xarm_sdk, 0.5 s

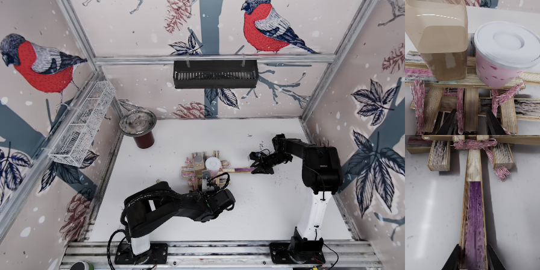R 366 -195 26, -4 69 -72, 100 2 -4, 31. L 277 42 54, 87 7 -49, 11 -99 5, 35. Camera -116 55 895, 63 1 -77, 0 -100 -1
right.set_servo_cartesian([365.6, -195.0, 25.8, -177.2, -43.6, 89.2])
right.set_gripper_position(274)
left.set_servo_cartesian([276.6, 42.4, 54.3, 173.8, -60.3, 11.6])
left.set_gripper_position(313)

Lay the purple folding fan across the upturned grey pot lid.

right.set_servo_cartesian([361.1, -248.7, 25.5, -177.1, -41.1, 88.2])
right.set_gripper_position(218)
left.set_servo_cartesian([239.6, 48.6, 120.5, 180.5, -57.5, -11.5])
left.set_gripper_position(456)
